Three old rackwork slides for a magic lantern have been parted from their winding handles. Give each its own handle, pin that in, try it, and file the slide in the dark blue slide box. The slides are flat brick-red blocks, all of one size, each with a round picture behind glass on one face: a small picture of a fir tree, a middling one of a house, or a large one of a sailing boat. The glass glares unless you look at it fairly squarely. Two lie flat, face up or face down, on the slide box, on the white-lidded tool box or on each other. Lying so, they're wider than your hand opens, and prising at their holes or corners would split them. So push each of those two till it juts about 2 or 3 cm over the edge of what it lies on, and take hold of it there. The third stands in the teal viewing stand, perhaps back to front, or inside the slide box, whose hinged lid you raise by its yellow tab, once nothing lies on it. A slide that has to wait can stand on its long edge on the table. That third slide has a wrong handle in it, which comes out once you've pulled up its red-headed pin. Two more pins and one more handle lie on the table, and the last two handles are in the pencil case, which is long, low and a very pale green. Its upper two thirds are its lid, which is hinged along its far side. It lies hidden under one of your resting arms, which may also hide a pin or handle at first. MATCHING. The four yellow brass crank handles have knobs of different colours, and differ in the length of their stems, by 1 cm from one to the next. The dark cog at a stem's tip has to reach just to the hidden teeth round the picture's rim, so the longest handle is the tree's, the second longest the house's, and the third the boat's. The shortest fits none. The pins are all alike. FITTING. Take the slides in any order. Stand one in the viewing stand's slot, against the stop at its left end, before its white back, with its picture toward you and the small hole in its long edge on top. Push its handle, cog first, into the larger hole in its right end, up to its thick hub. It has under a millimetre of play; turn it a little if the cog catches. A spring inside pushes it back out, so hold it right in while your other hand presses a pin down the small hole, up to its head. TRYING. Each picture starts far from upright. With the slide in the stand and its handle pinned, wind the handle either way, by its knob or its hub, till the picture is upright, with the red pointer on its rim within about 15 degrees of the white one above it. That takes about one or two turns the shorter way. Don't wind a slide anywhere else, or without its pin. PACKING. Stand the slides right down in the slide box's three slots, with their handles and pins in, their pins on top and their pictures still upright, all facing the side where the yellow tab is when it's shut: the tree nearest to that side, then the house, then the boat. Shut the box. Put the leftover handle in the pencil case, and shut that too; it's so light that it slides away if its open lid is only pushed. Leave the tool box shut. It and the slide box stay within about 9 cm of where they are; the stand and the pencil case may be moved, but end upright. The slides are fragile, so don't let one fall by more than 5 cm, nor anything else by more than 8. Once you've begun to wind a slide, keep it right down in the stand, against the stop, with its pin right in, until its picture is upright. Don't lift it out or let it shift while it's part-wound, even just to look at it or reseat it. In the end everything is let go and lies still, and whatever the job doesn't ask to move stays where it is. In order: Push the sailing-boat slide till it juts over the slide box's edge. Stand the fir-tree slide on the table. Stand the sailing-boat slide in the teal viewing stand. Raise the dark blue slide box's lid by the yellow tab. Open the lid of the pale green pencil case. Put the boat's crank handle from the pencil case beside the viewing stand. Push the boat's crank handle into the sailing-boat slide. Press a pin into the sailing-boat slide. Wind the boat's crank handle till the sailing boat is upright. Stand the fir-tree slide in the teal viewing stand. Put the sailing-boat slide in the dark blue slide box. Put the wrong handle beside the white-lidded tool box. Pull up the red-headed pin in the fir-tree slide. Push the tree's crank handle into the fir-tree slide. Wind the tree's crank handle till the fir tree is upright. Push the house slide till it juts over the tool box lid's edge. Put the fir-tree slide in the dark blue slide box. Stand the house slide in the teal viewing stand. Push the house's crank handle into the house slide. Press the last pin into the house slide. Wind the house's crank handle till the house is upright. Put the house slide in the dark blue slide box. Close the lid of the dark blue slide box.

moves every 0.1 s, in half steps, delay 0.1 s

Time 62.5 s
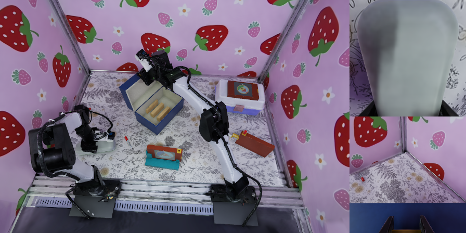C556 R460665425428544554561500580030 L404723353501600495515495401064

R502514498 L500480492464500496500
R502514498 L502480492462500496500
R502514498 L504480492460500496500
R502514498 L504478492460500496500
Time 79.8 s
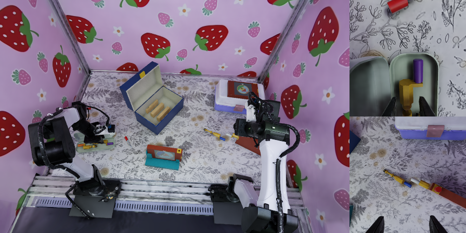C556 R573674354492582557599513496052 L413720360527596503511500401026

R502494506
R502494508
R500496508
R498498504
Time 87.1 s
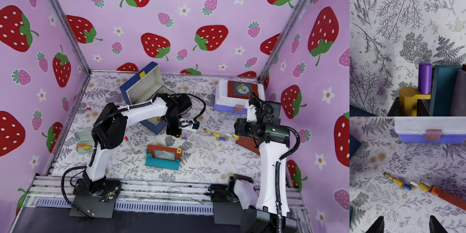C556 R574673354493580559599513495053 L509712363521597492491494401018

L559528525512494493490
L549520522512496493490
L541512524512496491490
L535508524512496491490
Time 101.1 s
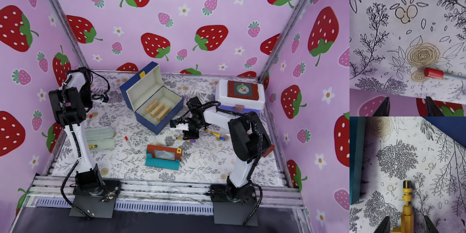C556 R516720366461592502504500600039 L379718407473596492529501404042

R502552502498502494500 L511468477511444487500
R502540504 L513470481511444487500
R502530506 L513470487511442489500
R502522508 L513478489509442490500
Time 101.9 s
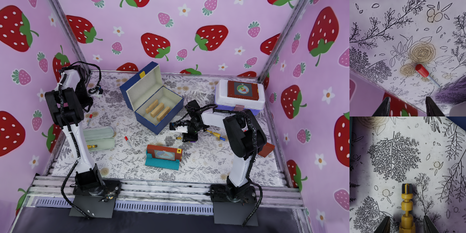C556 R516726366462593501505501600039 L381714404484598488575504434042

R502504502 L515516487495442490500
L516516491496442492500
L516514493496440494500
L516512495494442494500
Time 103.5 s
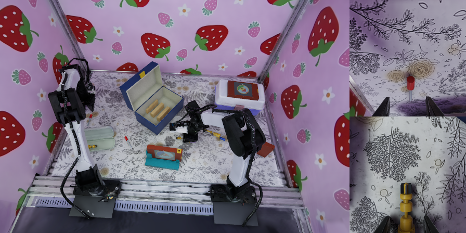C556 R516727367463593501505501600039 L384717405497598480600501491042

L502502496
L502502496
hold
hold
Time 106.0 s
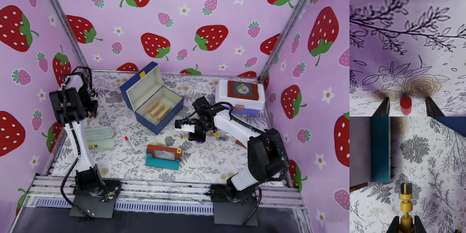C556 R523705355462593504514501599018 L385727401499597477600499492042

R542494424500518500490 L497496512
R532508428500512500490 L497496512
R519514437502508502490 L497496510
R511520447 L498496508
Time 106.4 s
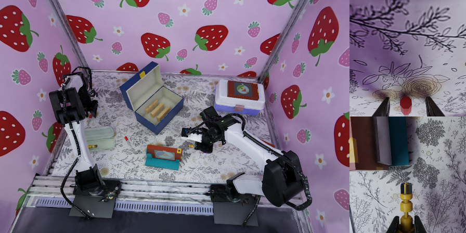C556 R529705342463593506521502598018 L385727401499597478600499492042

R506516460 L498496506
R501506482504504502490 L500496502
R490504495506500504490 L500496498
R484506501506498504490 L502496496
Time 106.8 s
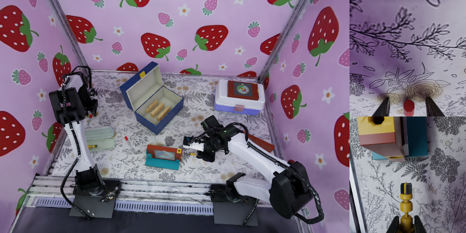C556 R530708335463593505521503598018 L384727403498598481600501492042

R480510499506496504490 L504500492
R480510501506496504490 L504500492
R480510505506496504490 L504500492
R480510505506496504490 L504500492
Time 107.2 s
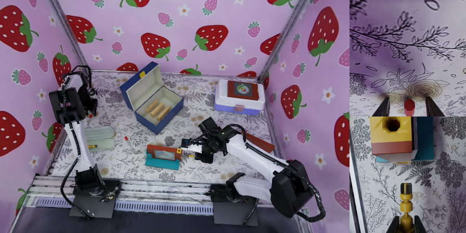C556 R528709334462593504518503598018 L384727404498598481600501492042

R480508505506496504490 L502500494
R482506505506498504490 L502500496
R488502507506500502490
R492500506506500502490
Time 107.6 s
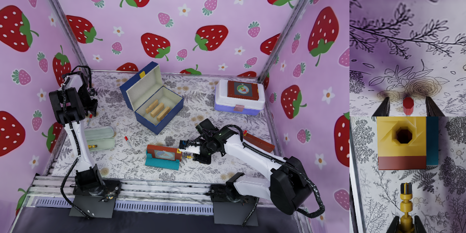C556 R526711333462592503515503599018 L385727403498598479600500492042

R494500506
R494498506
R494498508
R496498506
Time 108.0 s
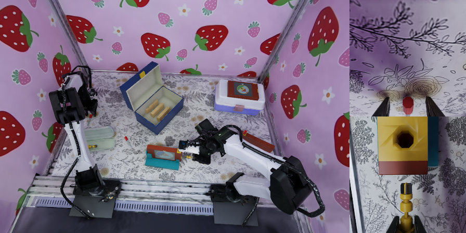C556 R526711333462592504515502599018 L385727403498598479600500492042

R498500504
hold
hold
R498496502
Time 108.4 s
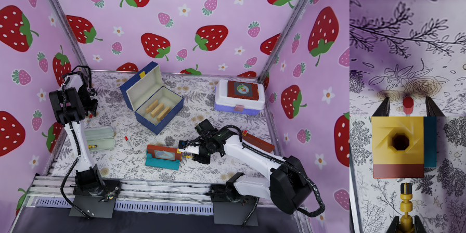C556 R526711334462592505515501599018 L385727403498598479600500492042

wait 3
R496496500500500502490
R492494500500498504490
R488494501
R486494503500496506490
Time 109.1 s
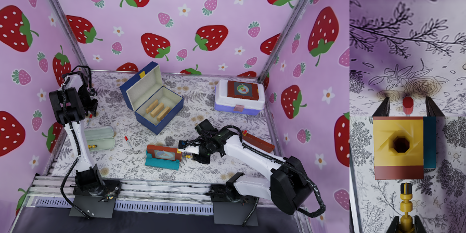C556 R525711334461592505515501599018 L385727403498598479600500492042

R488494503500496506490
R490494503
R492496500
R492496500
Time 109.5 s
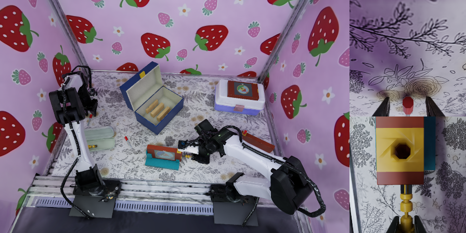C556 R525711334461592506515500599018 L385727403498598479600500492042

R492496500
R494496500
R496496500
R496498500
R496498502
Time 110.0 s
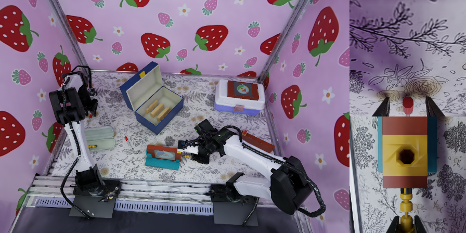C556 R524711334459591505514501599018 L385727403498598479600500492042

R498498502
R498496504
R500498502
hold
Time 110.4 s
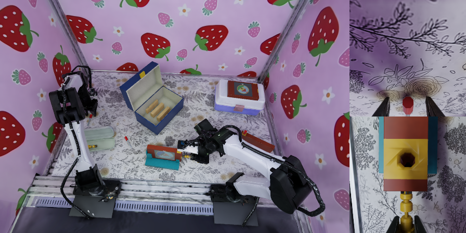C556 R523710334459591504513501599018 L385727403498598479600500492042

hold
R498500500
R494500500500502500490
R492500502
R490500505
R488500503
R488500503
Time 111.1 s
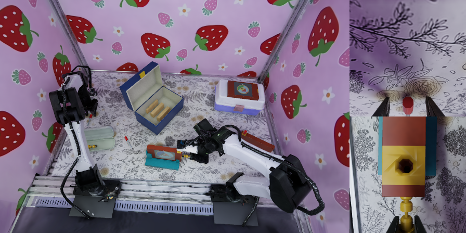C556 R523711334459591504513501599018 L385727403498598479600500492042

R492498502
R494498504
R496498504
R496498504
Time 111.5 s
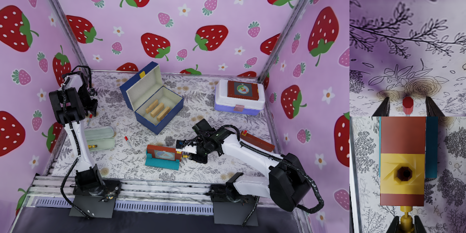C556 R522711334459591504513501599018 L385727403498598479600500492042

R498498504
hold
hold
hold
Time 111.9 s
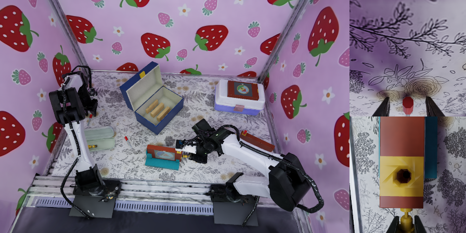C556 R522711334459591504514502599018 L385727403498598479600500492042

hold
hold
hold
R496500502
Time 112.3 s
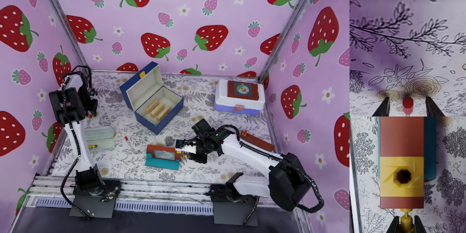C556 R522711334459591505514501599018 L385727403498598479600500492042

R492500502
R486500505
R482500505500502500490
R486500505
R486500505
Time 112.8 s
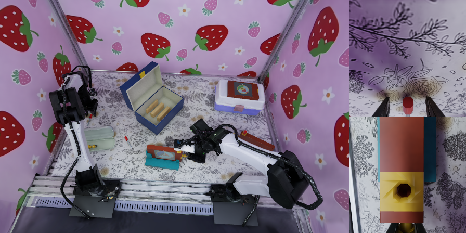C556 R520711335459591505514501599018 L385727403498598479600500492042

R486500505
R488500503
R488502505
R486502505
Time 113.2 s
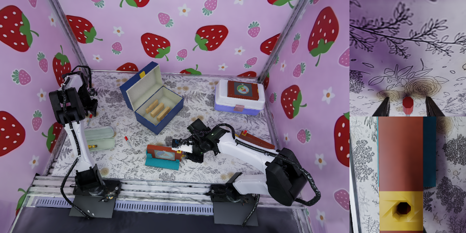C556 R518711335459591505514501599018 L385727403498598479600500492042

R488502505
R488502503
R488502503500498500490
R490502503
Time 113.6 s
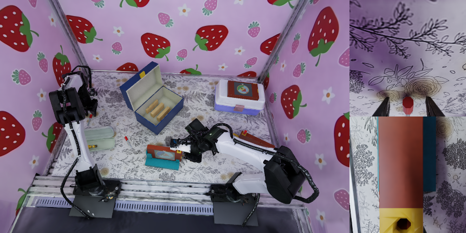C556 R516711335459591505514501599018 L385727403498598479600500492042

R494502502
hold
hold
hold
R500502500500500500520 L500500500500500502460
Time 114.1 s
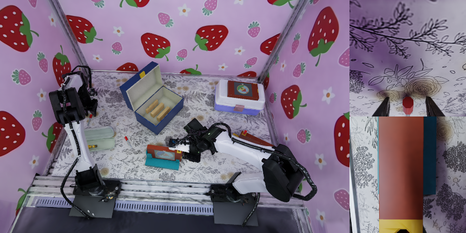C556 R515711336459591504514501599018 L385727403498598479600500492042

R500500500500500500520 L500502500500500502460
R500502500500500500516 L500502500500500500480
R504504496 L498500498500500500490
R506504494 L498500498500500500490
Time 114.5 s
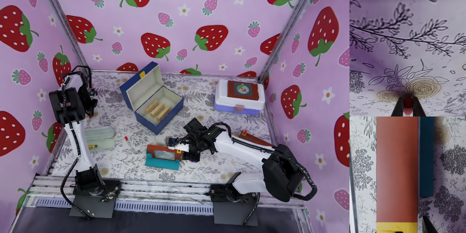C556 R514710336458591506514500599036 L385727403498598480600500492011

R506506494 L500502500500500500490
R506506494
R506504494
R506506494
R506506494
R519488487496498496500 L502482496
R533472478494494496500 L502462494498500500490
R541448486492498502508 L504442498500502498490
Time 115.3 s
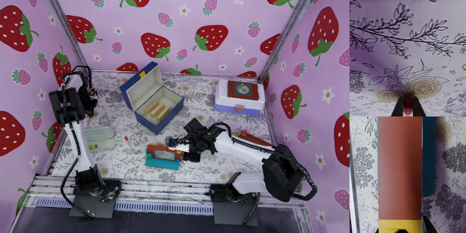C556 R515710335460591504513502599036 L385727403498598479600500492011

R542424498492502508508 L504424502504502498490
R546420498481502517505 L518418499511510489490
R551426487467496524500 L534416492515516479490
R549452477457490530500 L551404483521522471490
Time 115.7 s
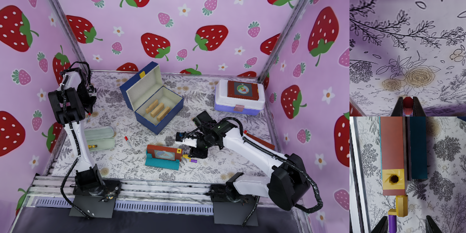C556 R522700337457590502518507598044 L385721404500598482599498490011

R538472468456484536500 L563398479524526465490
R516486463465480530500 L553420479519522471490
R506492468470484536500 L555426475519524471490
R501496476472488539500 L560432469518526469490
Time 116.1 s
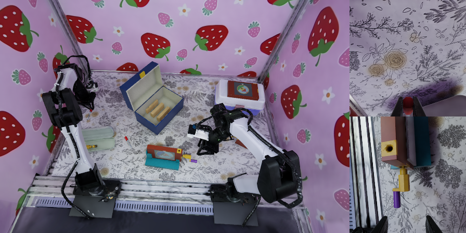C556 R530698336447583485517528595044 L392709402511599491597487478011

R501496484476494535500 L555440469515522473490
R501504482476498535500 L559430471521524471490
R499508478474502539500 L566426469522526469490
R499508476474504535500 L560438467519522471490
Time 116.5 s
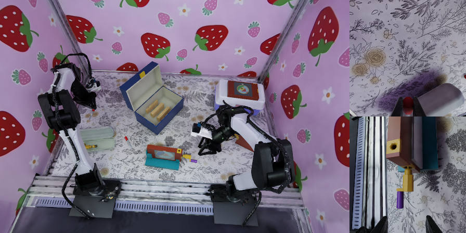C556 R531700337436573476511539591044 L399703398523597495592477467011

R497510478472510535500 L566434467521524471490
R493508478474514535500 L572434462522526469490
R495506478476514531500 L566442463521524471490
R493508478474516531500 L572438460522526469490
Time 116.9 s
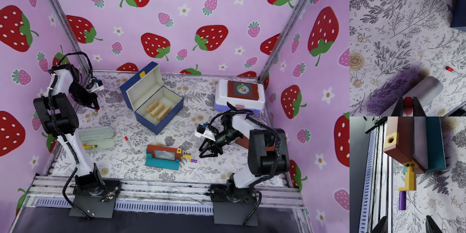C556 R532704335426561471510552585044 L406696393534594500584470455011

R491508482476518531500 L578438458524526469490
R491506482475518529500 L572444462523524471490
R491504484477518525500 L576442460524526469490
R491502484479518523500 L580442460526528469490
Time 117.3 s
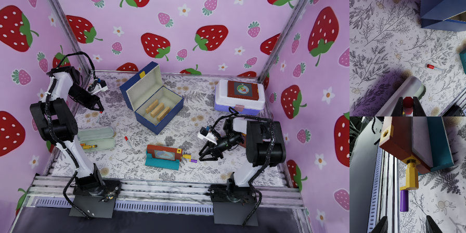C556 R532708332418549470510564577044 L415690387544590503574465443011

R491500486481516519500 L572450462523524471490
R493496488487512515500 L578448462524526469490
R494490494493508512500 L580448460528528467490
R496488494495506510500 L570456462525524471490
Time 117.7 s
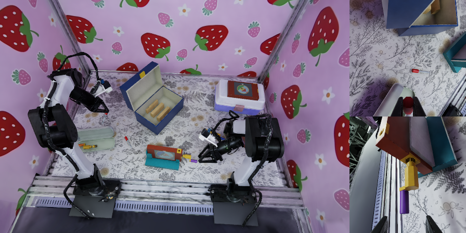C556 R532709331414543471510569572044 L425686381555584504563463431011

R496488494493506510500 L576452464527526471490
R496488492492506508500 L580452466528528469490
R496488492492506508500 L571458470525524471490
R498488492492504506500 L574458466526526469490
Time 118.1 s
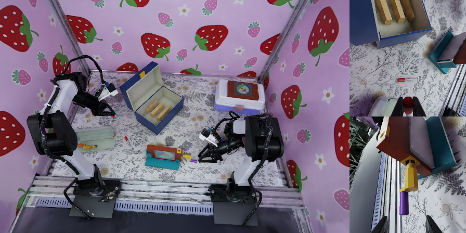C556 R531709331413541472510569572044 L435682375564577504549464421011

R498490494494502504500 L580458464528528467490
R498492494494502502500 L567462471525524471490
R500496496 L573460470524528469490
R500498496 L579460470526530465490
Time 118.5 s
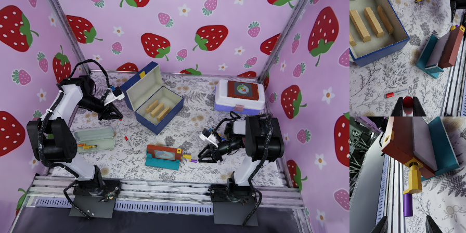C556 R531708331412539473509570570044 L444679370571570501534467412011

L563466473520524469490
L570464468522528467490
L575462470526530465490
L588464465526538461490
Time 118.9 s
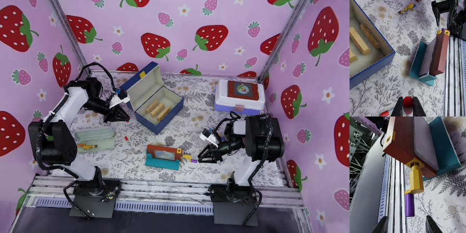C556 R531708331412538473509571570044 L453678366578563495518471406011

L596464461526542459490
L594464467524540457490
L593470469520540455490
L595476473518540455490
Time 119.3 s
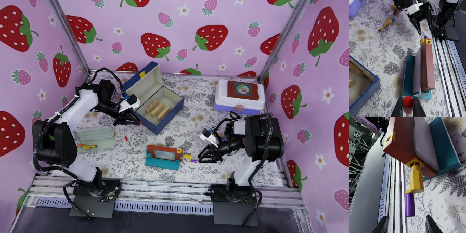C556 R531708331412538473509571570044 L467676359583553483493480402011

L593480477514540455490
L567478487510528461490
L560474491508522464490
L556466495510520463490
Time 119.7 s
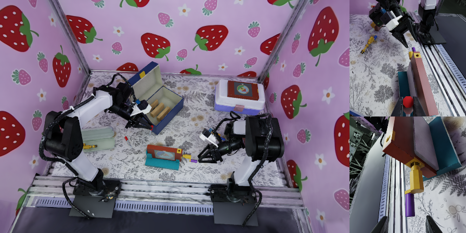C556 R531708331412538473509572569044 L479678355585543468471486405011

L556464495508520466490
L550466495506518468490
L542466498505514472490
L534466500505510474490
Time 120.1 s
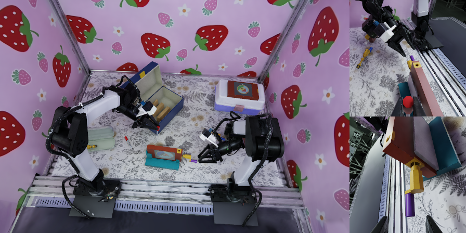C556 R531708331412538473510572569044 L486678355585536461461492408011

L532466500503510476490
L528466501501508476490
L528468499501508478490
L526468497501508478490
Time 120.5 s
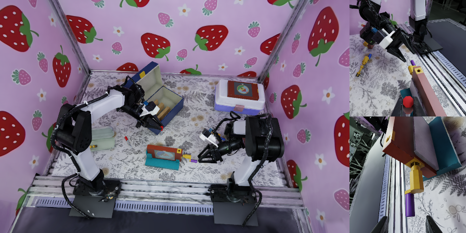C556 R531708331412538473510572569044 L490678355585533458457495410011

L526468499501508478490
L520468501499506480490
L514468501499504482490
L510468497499502484490
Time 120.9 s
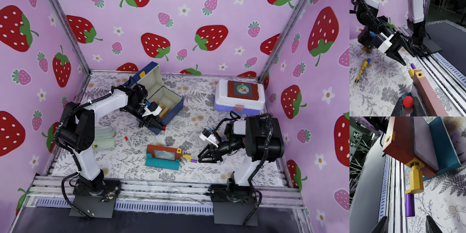C556 R531708331412538473510571569044 L492678355584531455454497411011

L508468498497502486490
L508468496497502486490
L508468498497502486490
L506474496497500488490
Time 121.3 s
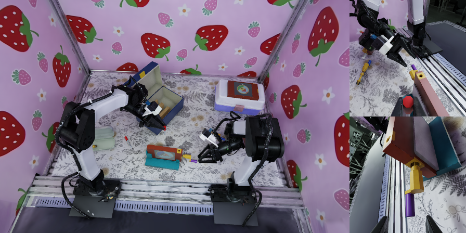C556 R531708331412538473510571569044 L493677355584529455453499412011

L504482498498500492490
L502490498
L500492498
L500496498
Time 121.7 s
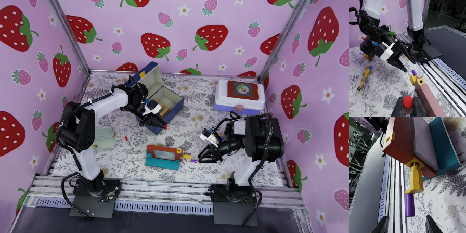C556 R531708331412538473510571570044 L494675354585525454453500412011

hold
hold
R496510500500502500488
R492520500500506498488
